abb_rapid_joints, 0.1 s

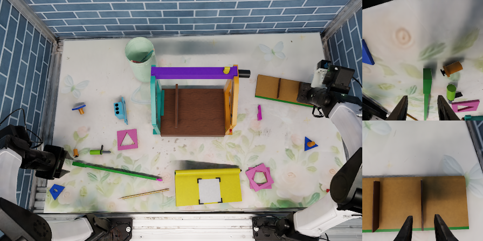R joints -14 116 79 -24 -2 -3, 475 -431 61, 50 -11 -86, -22 -98 0, 28. L joints 37 97 62 -64 9 -42, 215 431 63, -5 -23 -97, 98 -19 0, 40. Camera 154 18 868, 26 2 -97, -1 -100 -2
T_ROB_R: MoveAbsJ [-14.5,115.6,79.4,-23.5,-1.6,-2.7], vmax, fine, tool0;
T_ROB_R: g_MoveTo 28.1;
T_ROB_L: MoveAbsJ [36.6,97.3,62.1,-64.5,8.9,-42.1], vmax, fine, tool0;
T_ROB_L: g_MoveTo 39.8;

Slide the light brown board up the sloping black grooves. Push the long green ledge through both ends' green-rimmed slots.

T_ROB_R: g_MoveTo 28.5;
T_ROB_L: MoveAbsJ [36.0,97.3,62.7,-65.0,10.2,-42.9], vmax, fine, tool0;
T_ROB_L: g_MoveTo 40.5;
